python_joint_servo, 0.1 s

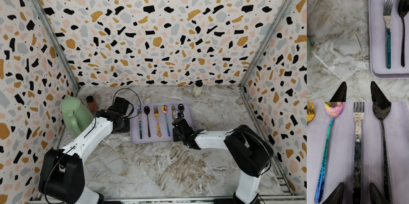R joints 37 108 53 2 21 25, 376 -91 17, 66 6 -75, 10 -99 1, 39. L joints -18 88 66 -46 -9 -21, 341 217 125, 40 3 -92, 7 -100 -1, 39. Camera -111 68 875, 64 -2 -77, -2 -100 0
right.servo_j([0.652, 1.893, 0.922, 0.031, 0.359, 0.429])
right.gripper.move(0.039)
left.servo_j([-0.322, 1.540, 1.158, -0.809, -0.161, -0.363])
left.gripper.move(0.039)

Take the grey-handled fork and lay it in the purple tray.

right.servo_j([0.655, 1.784, 0.944, -0.153, 0.351, 0.429])
right.gripper.move(0.040)
left.gripper.move(0.040)
